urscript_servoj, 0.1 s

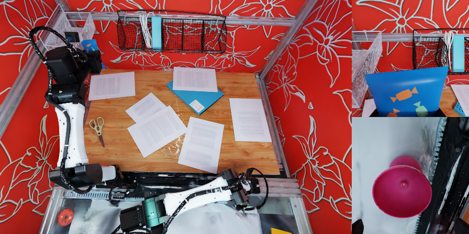R joints 108 120 116 -82 1 7, -127 93 155, -1 8 -100, 98 18 1, 95. L joints 13 78 93 -29 12 2, 411 360 455, 98 0 -21, 1 -100 2, 53. Camera -121 23 939, 47 0 -88, 3 -100 2
servoj([1.8932, 2.0890, 2.0261, -1.4229, 0.0144, 0.1289]) # right
rq_move(2) # right
servoj([0.2230, 1.3539, 1.6312, -0.5081, 0.2165, 0.0359]) # left
rq_move(114) # left

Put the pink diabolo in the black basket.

servoj([0.2345, 1.3295, 1.6381, -0.3969, 0.1941, 0.0267]) # left
rq_move(142) # left
